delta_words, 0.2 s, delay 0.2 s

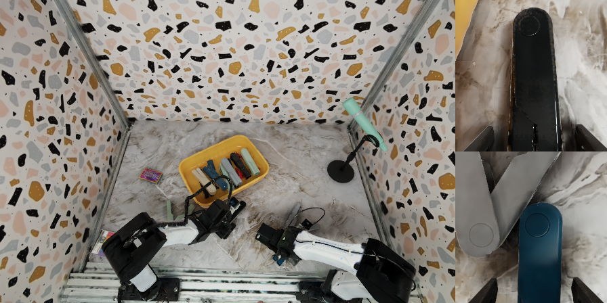R 224 959 233, 25 93 26, 71 1 -71, 63. L -8 972 339, 41 81 41, 70 0 -71, 66. Camera 986, 0 82 57, 100 1 0

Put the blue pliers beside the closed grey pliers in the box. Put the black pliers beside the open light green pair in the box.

R right 6 down 7 tipright 1 close 42 L right 5 up 5 away 5 tipaway 1 tipright 1 close 42
